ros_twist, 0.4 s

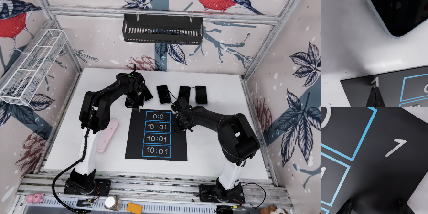R 327 -119 16, 23 12 -97, 47 -88 0, 63. L 424 125 24, -3 -14 -99, -4 -99 14, 0. Camera -113 -13 872, 55 1 -83, 5 -100 2

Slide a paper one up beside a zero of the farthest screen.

right_twist: {linear: {x: 0.000, y: 0.000, z: 0.000}, angular: {x: 0.00, y: -0.01, z: 0.02}}
right_gripper: {position: 0.064}
left_twist: {linear: {x: 0.000, y: 0.000, z: -0.001}, angular: {x: 0.00, y: 0.00, z: 0.00}}
left_gripper: {position: 0.000}
